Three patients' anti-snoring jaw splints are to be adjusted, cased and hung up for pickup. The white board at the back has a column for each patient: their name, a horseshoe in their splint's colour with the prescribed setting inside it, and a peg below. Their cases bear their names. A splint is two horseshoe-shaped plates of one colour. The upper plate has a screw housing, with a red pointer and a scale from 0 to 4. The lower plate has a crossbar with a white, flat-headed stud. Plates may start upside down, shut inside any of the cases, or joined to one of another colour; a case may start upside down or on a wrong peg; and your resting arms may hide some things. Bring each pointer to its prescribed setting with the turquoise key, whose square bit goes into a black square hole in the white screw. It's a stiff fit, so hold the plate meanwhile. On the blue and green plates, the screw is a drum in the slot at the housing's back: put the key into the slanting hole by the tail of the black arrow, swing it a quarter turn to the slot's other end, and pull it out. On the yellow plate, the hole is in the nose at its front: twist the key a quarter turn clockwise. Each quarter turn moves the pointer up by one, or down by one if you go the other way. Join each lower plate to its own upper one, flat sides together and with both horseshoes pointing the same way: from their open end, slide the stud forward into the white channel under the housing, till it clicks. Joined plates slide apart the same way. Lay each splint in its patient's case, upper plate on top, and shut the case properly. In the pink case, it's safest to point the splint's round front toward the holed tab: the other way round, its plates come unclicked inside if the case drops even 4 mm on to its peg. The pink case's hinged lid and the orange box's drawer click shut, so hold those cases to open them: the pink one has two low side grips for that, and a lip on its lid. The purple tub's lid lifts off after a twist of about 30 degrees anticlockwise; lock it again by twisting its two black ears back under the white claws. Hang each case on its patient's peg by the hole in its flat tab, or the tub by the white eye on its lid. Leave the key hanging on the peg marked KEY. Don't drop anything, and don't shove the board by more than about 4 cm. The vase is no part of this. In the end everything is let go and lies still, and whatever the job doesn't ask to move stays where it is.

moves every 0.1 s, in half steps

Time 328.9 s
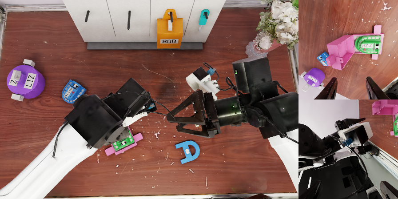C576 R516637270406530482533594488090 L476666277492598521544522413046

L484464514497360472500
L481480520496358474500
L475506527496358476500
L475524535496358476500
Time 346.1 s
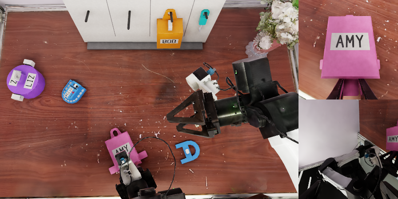C576 R516637270406530482533594488090 L487700242474583550589500545024

L501498502
L503498503
L503498503
L503498503
L503498503
L503498503
L503498503
hold
L503498503500502498490
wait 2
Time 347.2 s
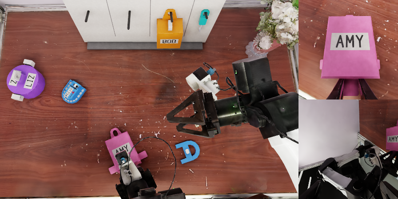C576 R516637270406530482533594488090 L487700242474583550589501545024

hold
hold
L502502500504500499490
L504506501506498500490
L504516499516498504490
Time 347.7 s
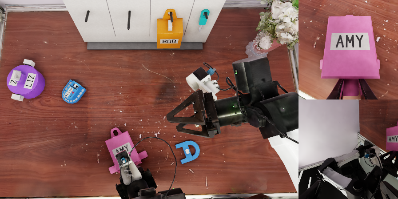C576 R516637270406530482533594488090 L488700242474582550590501544024

L505526495523498508490
L504532493524498510490
L504532491523498508490
L503532488514496503490
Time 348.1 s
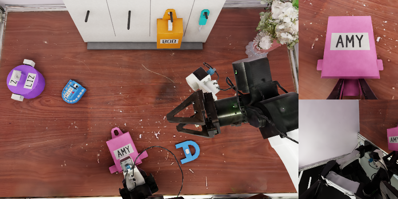C576 R516637270406530482533594488090 L488704241470574560590502543024

L503534486506494500490
L502538484499494498490
L503544480494494499490
L503546478490494498490
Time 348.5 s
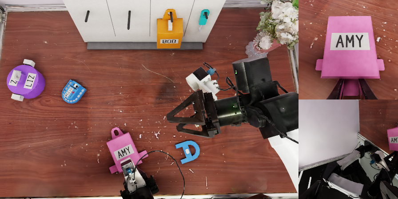C576 R516637270406530482533594488090 L489705240469571563590500544024

L504550476488494499490
L502548478486494498490
L503548478486494498490
L503540482488496499490
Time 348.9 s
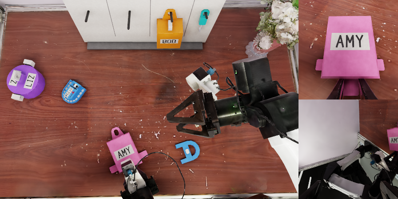C576 R516637270406530482533594488090 L489706241469570565590500544024

L502534486490496499490
L501526490494498500490
L500518494496498501490
L499514496498498501490
L499512496
L499512496
L499512496
L499512496
L499512496
L499512496
L499512496
L499512496
L499512496
L499512496496500501523
L499512496496500501523
L499510496496498501516
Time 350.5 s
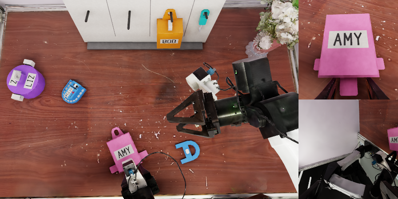C576 R516637270406530482533594488090 L489707240469570564590501543045

L495502495
L495500497
L495498497
L494496499
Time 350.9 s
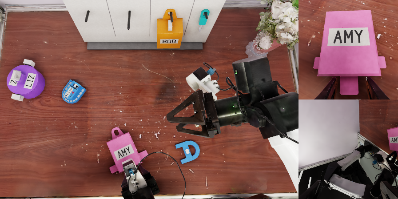C576 R516637270406530482533594488090 L489708240469571563590501543045

L496496499
L496492499
L499486498499498498500
L506470483486498490500
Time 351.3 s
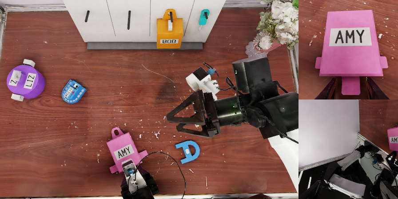C576 R516637270406530482533594488090 L489707240468571563590502543045

L516454469473498483500
L524418461465498477500
L525394459462500478500
L505388481458498487540
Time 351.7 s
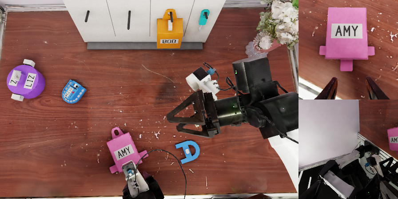C576 R516637270406530482533594488090 L494696235477583550589497545055

L483392502455498497540
L453434546445498498531
L438470575436502494511
L430506596435510479506
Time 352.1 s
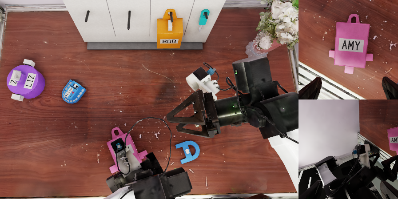C576 R516637270406530482533594488090 L487686245477594524585507553095

L439526600439518466500
L466540576455526458500
L493546558470530455500
L519540530487528464500
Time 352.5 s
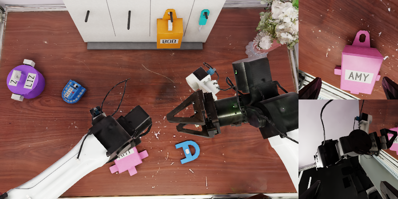C576 R516637270406530482533594488090 L475692258488599500585510552095

L531528516497522472500
L530516512503516480500
L524508510503510486500
L518504511504506491500
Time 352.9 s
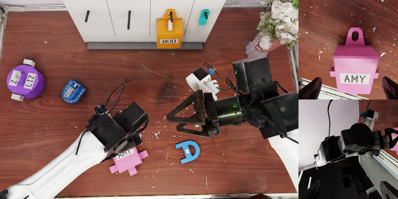C576 R516637270406530482533594488090 L477695259497600497589504544095

L514502510504504493500
L512502509506504493500
L512502509506502493500
L509502506503502495500
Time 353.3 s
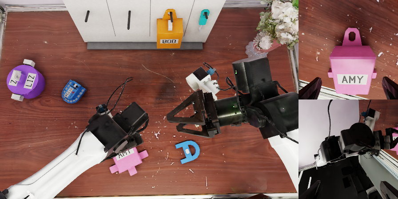C576 R516637270406530482533594488090 L478696260499600498590502543095

L505500503
hold
hold
hold
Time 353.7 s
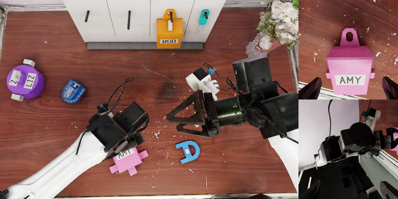C576 R516637270406530482533594488090 L479696260500600499590500543095

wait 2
L500500500
L500502500
L500512500
L500520500
L500530500
L503538503502500499500
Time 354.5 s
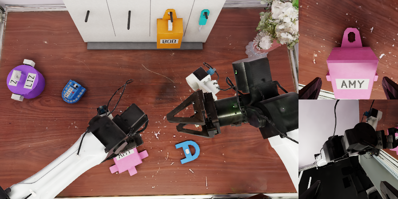C576 R516637270406530482533594488090 L478699259500600498590501543095

L505544503
L507546506
L506536508
L506534508
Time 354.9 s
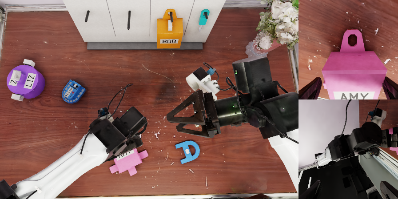C576 R516637270406530482533594488090 L478704259501600499590499543095

L506532508
L505532505
L503526505
L501526502
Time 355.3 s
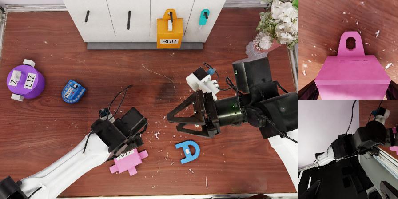C576 R516637270406530482533594488090 L479707260502600500590499543095

L501526502
L500528502
L500526502
L500522502
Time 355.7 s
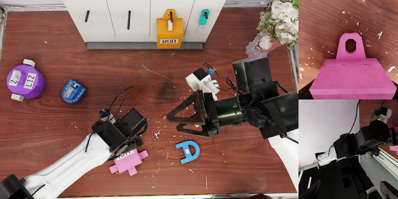C576 R516637270406530482533594488090 L479710260502600500590498543095

L501518502
L500516500
L498516500
L498514500
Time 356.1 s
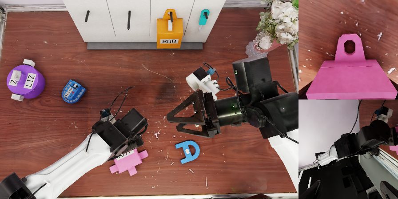C576 R516637270406530482533594488090 L479710260502600501590498543095

L498512500
L498512500
L498510500499500504460
L500506502501500502460
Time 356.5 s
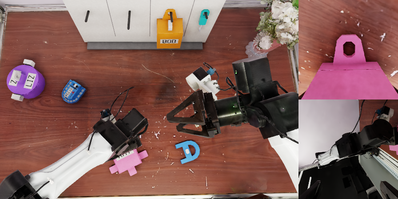C576 R516637270406530482533594488090 L479712260501600500590499543080

L498502501501498502460
L498502501501498502460
L498502501501498502460
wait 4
L500494502
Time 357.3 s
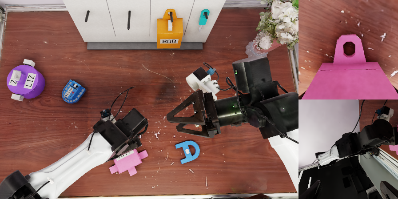C576 R516637270406530482533594488090 L479712260501600500590499543080

L498486501
L500454502
L499424504
L499392520510506494490
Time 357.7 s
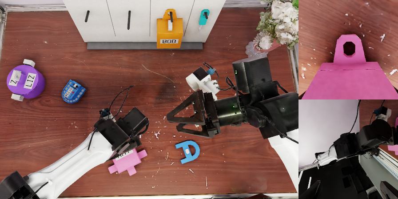C576 R516637270406530482533594488090 L478708260498600500590502544080

L500372533520512487490
L490370572545524478490
L483378609567534474490
L477388645587540475490
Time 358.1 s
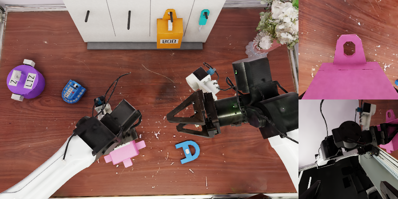C576 R516637270406530482533594488090 L476693270507598519593486535080

L483398665602544481490
L492396676614542492490
L500386688624536501490
L487378695632526509490
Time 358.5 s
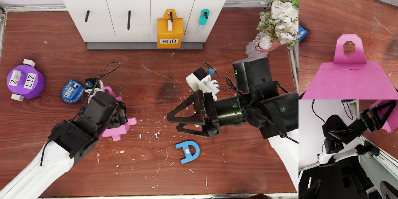C576 R516637270406530482533594488090 L471689291514581556597476510080

L470372699638518517490
L444374696640506525490
L428380692642496532490
L430386678632490532490
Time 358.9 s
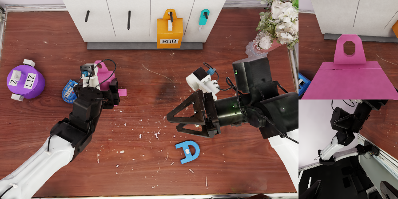C576 R516637270406530482533594488090 L463689313509552585599488497080

L430386668625486530490
L446380637606490521490
L461378604588492512490
L482364570571498504490
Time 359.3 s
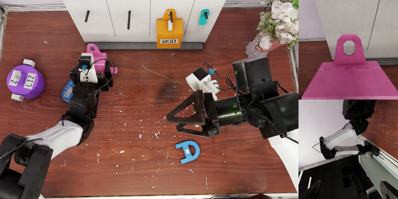C576 R516637270406530482533594488090 L456691329501527596600500499080

L494370538553500501490
L504376526544502497490
L505392522538502495490
L505400520534504494490
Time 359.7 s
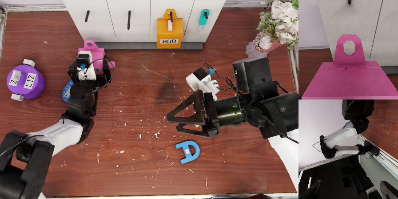C576 R516637270406530482533594488090 L454687331499519598600503501080

L505404520532504496490
L506412516530504495490
L503430511524504496490
L501448504517504496490
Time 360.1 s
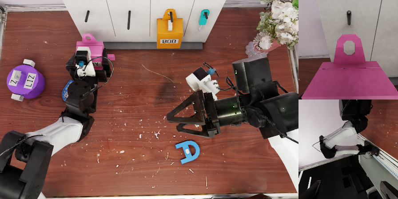C576 R516637270406530482533594488090 L455680334499509600600502501080

L502464500511502497490
L502478499507502498490
L504492499
L504502499
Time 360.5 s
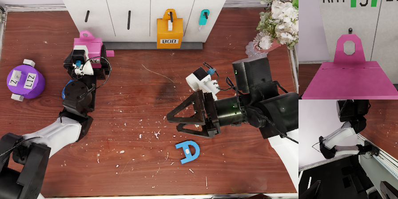C576 R516637270406530482533594488090 L455675334500503600600501500080

L504506501
L502506500
L502506500
L502508499
L502508500
L500508500
L500508500
L500508500
L500506500
L498504500
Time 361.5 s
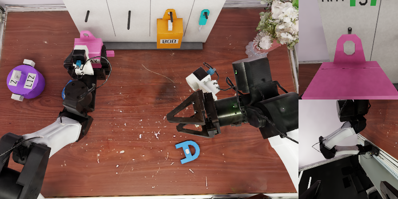C576 R516637270406530482533594488090 L455675334500504600600501500080

hold
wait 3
L501496502
L500490506502500499490
L502472515505502497490
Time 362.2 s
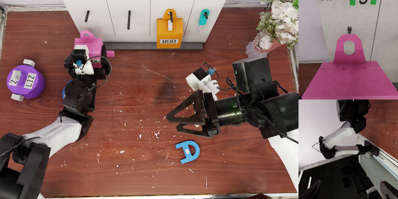C576 R516637270406530482533594488090 L455675334500504600600501500080

L502456523507502498490
L503456528507502498490
L499462529507502498490
L496480526
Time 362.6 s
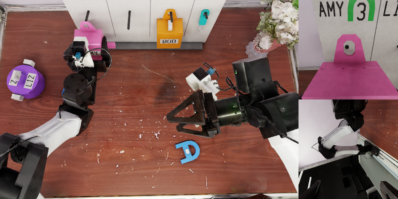C576 R516637270406530482533594488090 L456668339501500600600500499080

L495498521
L497512520
L499522518
L499530518
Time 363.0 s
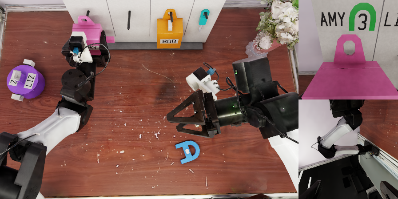C576 R516637270406530482533594488090 L456665341501497600600499499080

L497534518493502502490
L497532514494500500490
L497528512
L497528512
L497528512
L497528512
L497528512
L497528512
L497528512
L497526505
L496526499
L496522484
L495520470
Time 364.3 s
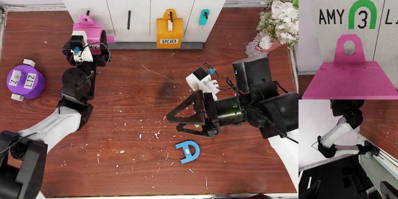C576 R516637270406530482533594488090 L456667341502498600600499498080

L495526462
L496520460
L495506472
L499504481
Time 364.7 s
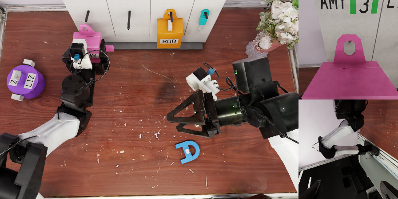C576 R516637270406530482533594488090 L454672337502503600600500498080

L501504488507500498490
L501508490507500498490
L501518490
L501526490
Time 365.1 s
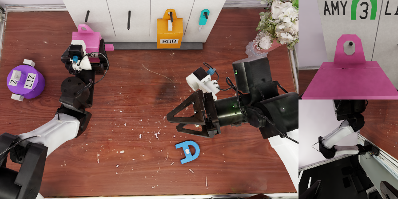C576 R516637270406530482533594488090 L454670337502499600600499498080

L500536492
L500544492
L500542494
L500538492
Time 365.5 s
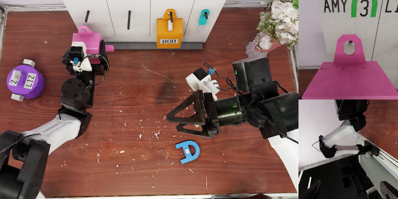C576 R516637270406530482533594488090 L454671337502498600600499498080

L500530494
L500528494
L500530494
L502530492
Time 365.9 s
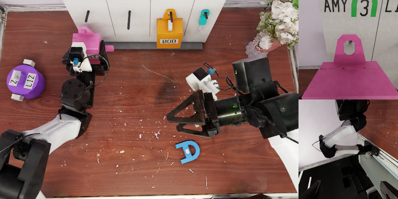C576 R516637270406530482533594488090 L454672336502498600600499498080

L501528494
L501518496
L500504498
hold
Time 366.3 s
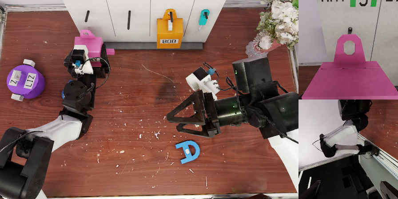C576 R516637270406530482533594488090 L455675336502500600600500498080

hold
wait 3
L501496502
L501490504
L503474511498500501490
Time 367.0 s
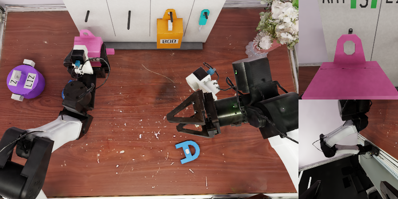C576 R516637270406530482533594488090 L454675336502500600600500498080

L504458516
L506450524
L505438530
L503446528
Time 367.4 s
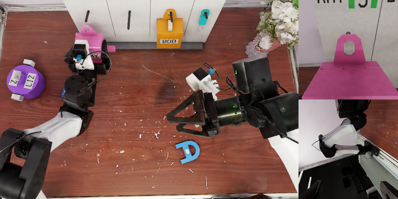C576 R516637270406530482533594488090 L455673339502502600600500498080

L500462525
L498474522
L497480520
L497484520
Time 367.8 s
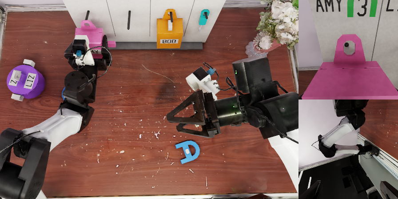C576 R516637270406530482533594488090 L456671341502500600600500498080

L497492520
L497496518
L498498516
L497496514
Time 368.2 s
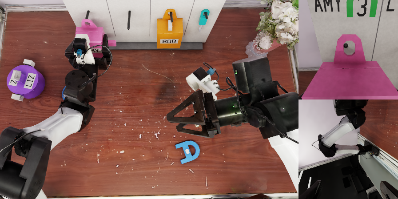C576 R516637270406530482533594488090 L456671341502500600600500498080

L497494514
L497492514
L497492514
L498494510
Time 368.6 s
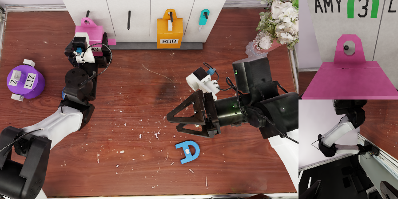C576 R516637270406530482533594488090 L456670343501500600600499499080

L499496506
hold
hold
hold
